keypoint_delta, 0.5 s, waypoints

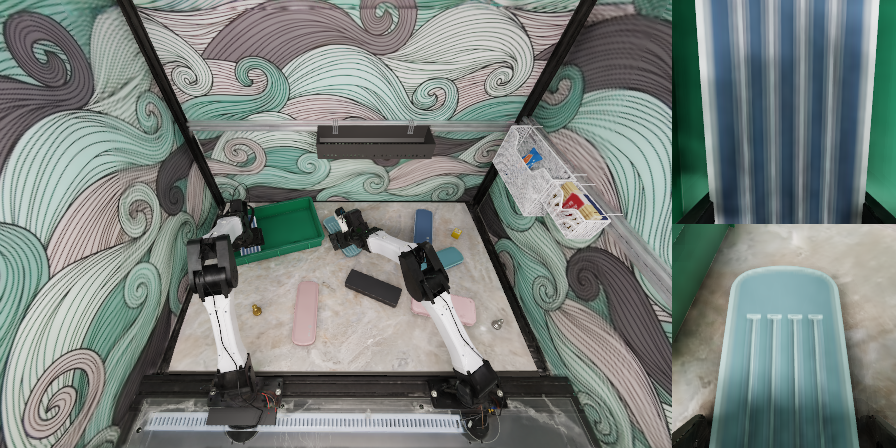R 21 881 686, -35 71 61, 87 0 50, 93. L -345 866 629, -10 94 33, 96 0 30, 74. Camera 895, 0 76 65, 100 1 0

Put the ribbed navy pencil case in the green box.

R500499501499499499499500499 L495504506461502483539502507
